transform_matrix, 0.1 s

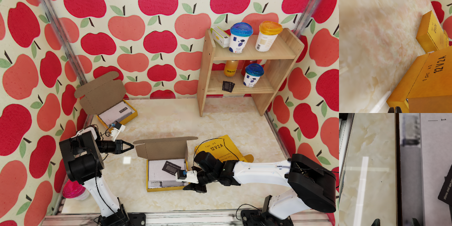R 135 29 65, -3 68 -73, 100 3 -1, 30. L 315 284 104, 21 -86 -46, -46 -50 73, 0. Camera -132 100 888, 64 -1 -77, -3 -100 -1
right matrix: -0.014 1.000 -0.028 0.135 0.728 0.029 0.685 0.029 0.685 -0.011 -0.728 0.065; gripper: 0.030
left matrix: 0.859 -0.464 0.214 0.315 -0.055 -0.501 -0.864 0.284 0.508 0.730 -0.456 0.104; gripper: 0.000

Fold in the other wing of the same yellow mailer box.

right matrix: -0.009 1.000 -0.028 0.137 0.735 0.026 0.677 0.032 0.678 -0.015 -0.735 0.055; gripper: 0.031
left matrix: 0.889 -0.413 0.195 0.318 -0.018 -0.459 -0.888 0.277 0.457 0.787 -0.415 0.108
